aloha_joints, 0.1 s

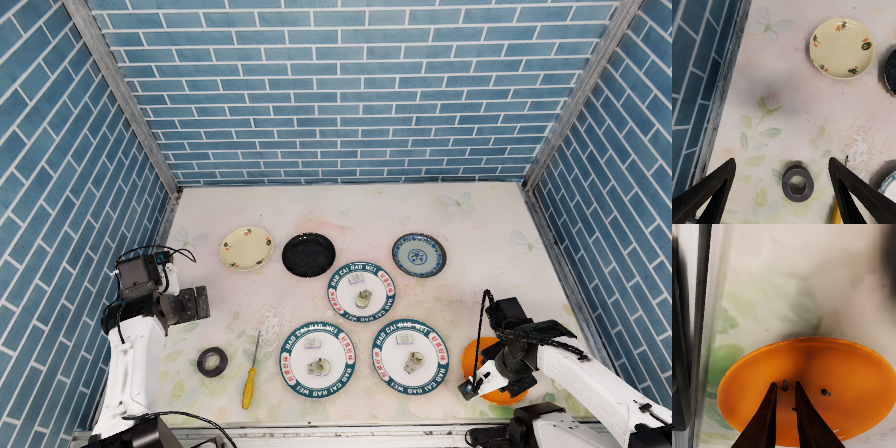R joints 6 61 27 -56 1 -105, 128 -294 18, 0 -1 -100, 94 35 0, 17. L joints 17 76 58 -42 5 8, 318 388 144, 49 7 -87, 13 -99 -1, 93. Camera -78 74 899, 61 -5 -79, -10 -99 -1
[0.301, 1.330, 1.009, -0.727, 0.079, 0.144, 1.00, 0.105, 1.057, 0.465, -0.974, 0.010, -1.825, 0.19]

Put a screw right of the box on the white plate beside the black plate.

[0.302, 1.330, 1.008, -0.725, 0.080, 0.145, 1.00, 0.105, 1.057, 0.465, -0.974, 0.010, -1.825, 0.15]
